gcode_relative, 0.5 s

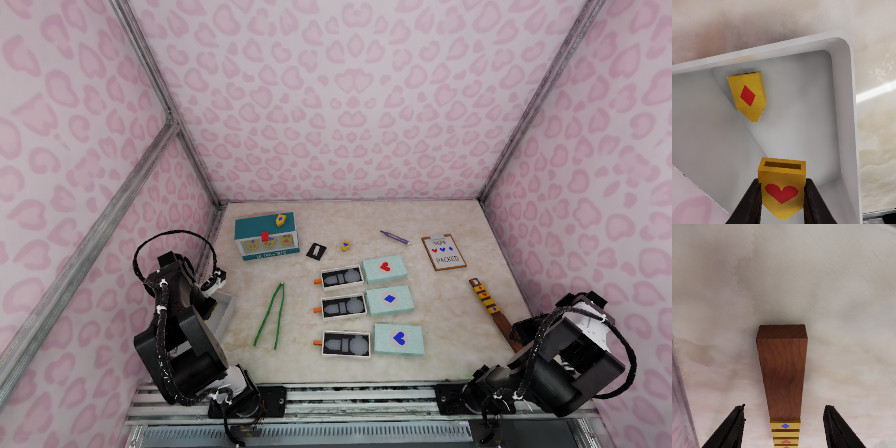R 153 -473 59, 20 5 -98, -26 97 0, 52. L 215 462 82, 3 9 -100, -43 -90 -10, 28. Camera -112 66 893, 64 0 -77, -1 -100 0

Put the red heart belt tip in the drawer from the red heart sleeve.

T1 G91 G1 X0.0 Y0.0 Z0.0 A0.0 B0.0 C0.0 S51.3
T2 G91 G1 X0.0 Y0.1 Z0.4 A0.1 B-0.2 C0.0 S0.0
